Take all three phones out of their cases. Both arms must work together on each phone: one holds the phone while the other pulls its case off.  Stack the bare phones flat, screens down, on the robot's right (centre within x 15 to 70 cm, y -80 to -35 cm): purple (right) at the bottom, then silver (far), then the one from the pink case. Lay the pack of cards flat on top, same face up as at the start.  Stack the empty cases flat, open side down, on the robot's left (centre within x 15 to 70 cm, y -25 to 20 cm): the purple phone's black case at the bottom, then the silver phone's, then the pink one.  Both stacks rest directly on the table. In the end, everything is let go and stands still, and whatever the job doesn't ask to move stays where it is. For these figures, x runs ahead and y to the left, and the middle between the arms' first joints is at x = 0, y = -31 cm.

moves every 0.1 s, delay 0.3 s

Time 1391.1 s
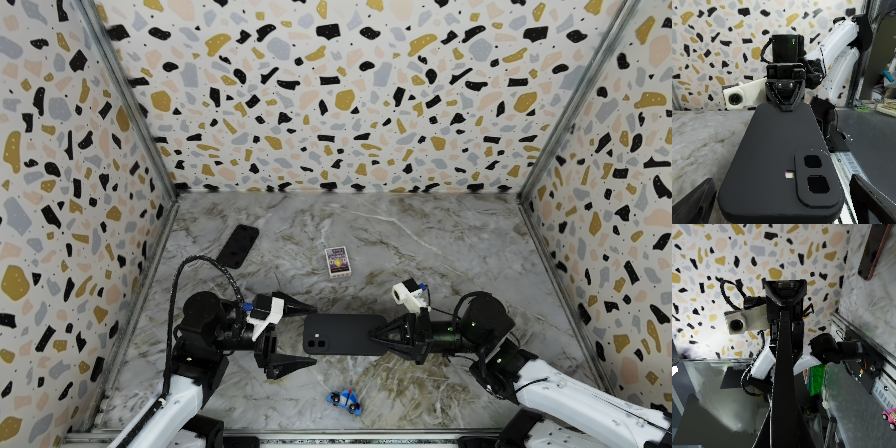C549 R516654321400500502500600498008 L492656320600500500500498400091

hold
L501500500
L501501500
hold
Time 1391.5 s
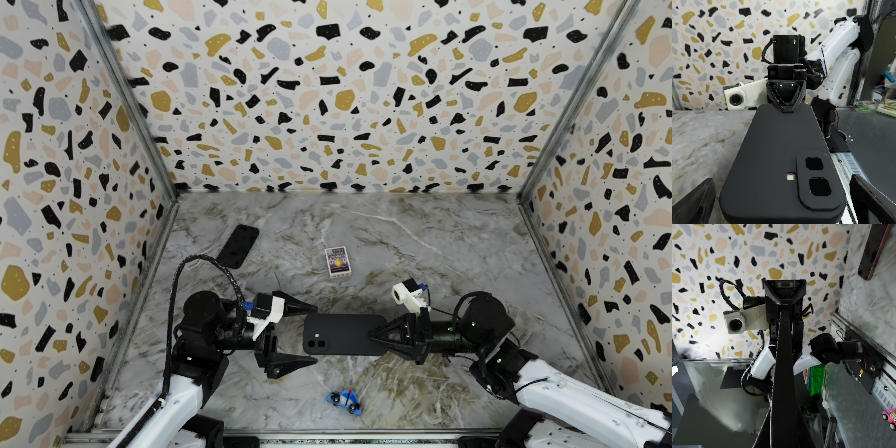C549 R516654321400500502500600498008 L493655321600500500500498400091

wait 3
L500502500
L500502500
L500502500
hold
L500502500
L500502499
L500502499
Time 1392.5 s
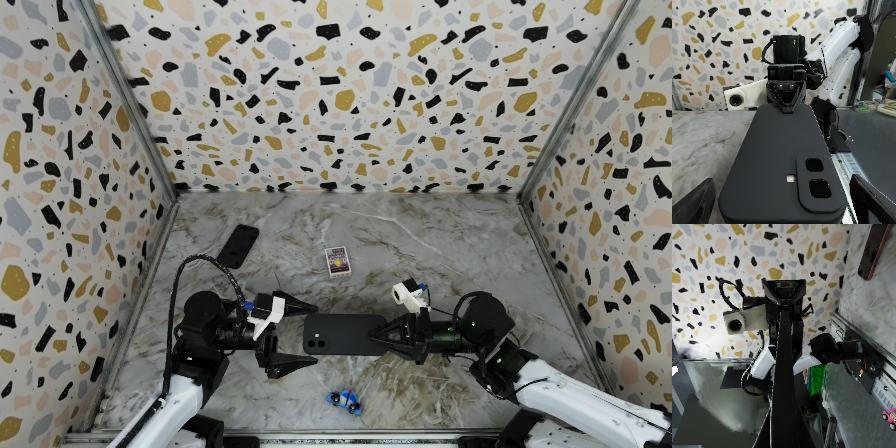C549 R516654321400500502500600498008 L493655321600500500500499400091

L499503499
L499503500
L500503500
L500503500
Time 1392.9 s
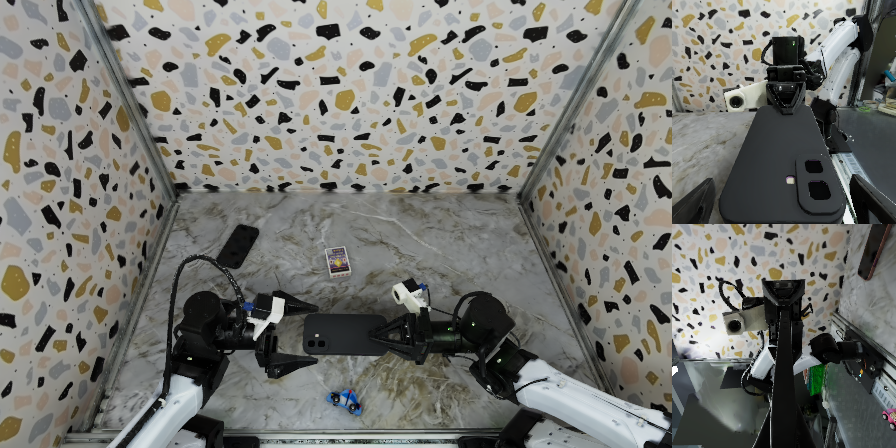C549 R516654321400500502500600498008 L493655321600500500500499400091

L499503500
hold
hold
hold
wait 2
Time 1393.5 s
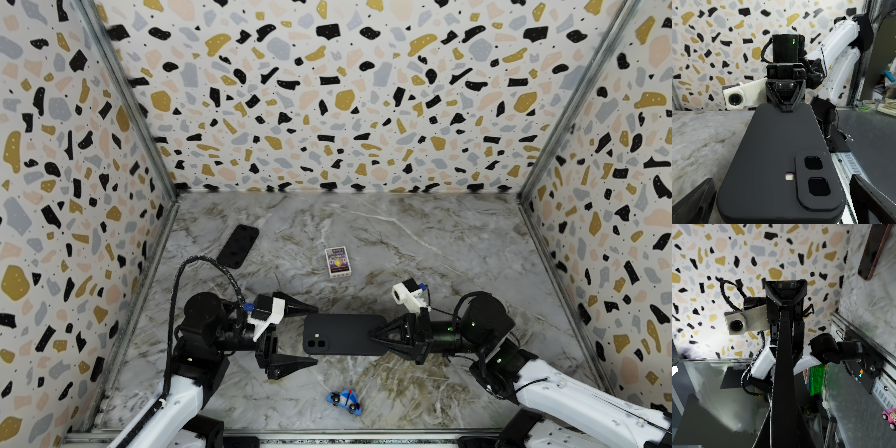C549 R516654321400500502500600498008 L493656320600500500500498400091

L500501500
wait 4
L500500500500500500495
L500500500500500500495
L500500500500500500495
L500500500500500500495
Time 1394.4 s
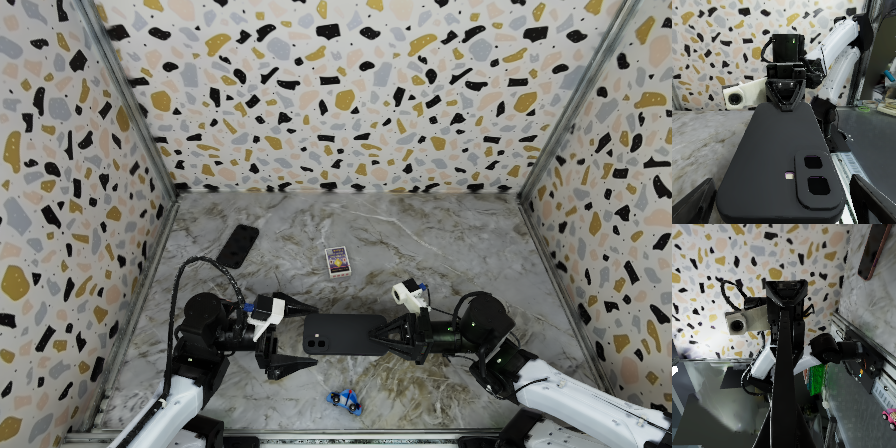C549 R516654321400500502500600498008 L493656320600500500500499400091

L500500500500500500495
L500500500500500500495
L500500500500500500495
L500500500500500500495
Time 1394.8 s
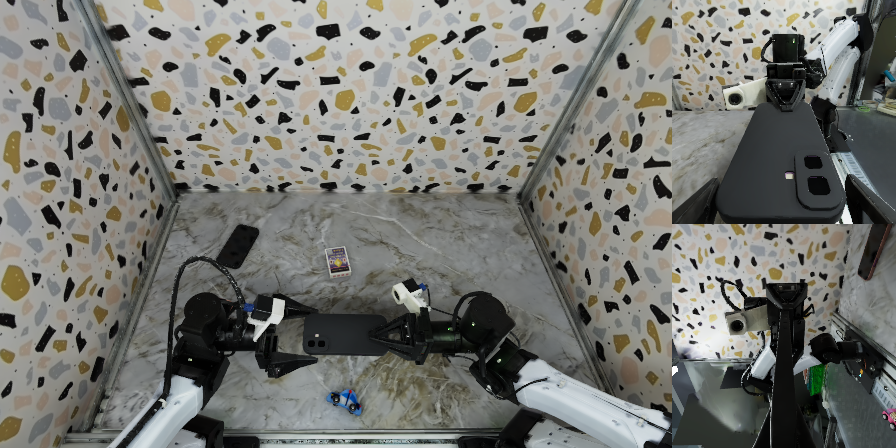C549 R516654321400500502500600498008 L493656320600500500500499400084

L500500500500500500495
L500500500500500500495
L500500500500500500495
L500500500500500500495
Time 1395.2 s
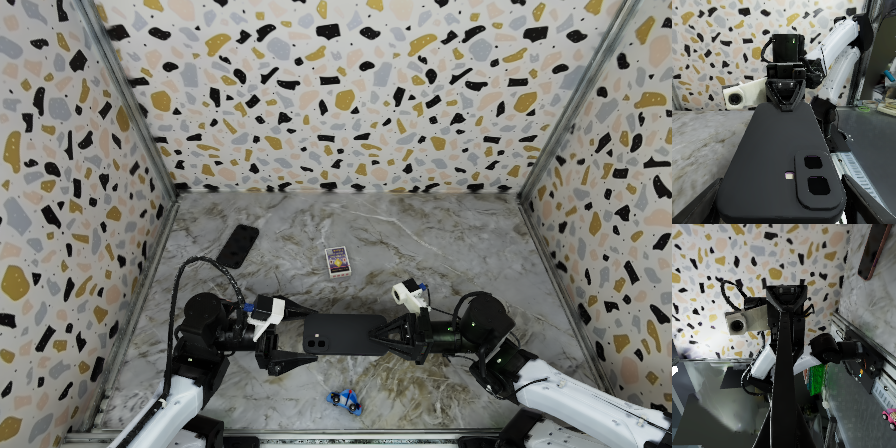C549 R516654321400500502500600498008 L493656320600500500500499400077

L500500500500500500495
L500500500500500500495
L500500500500500500508
hold
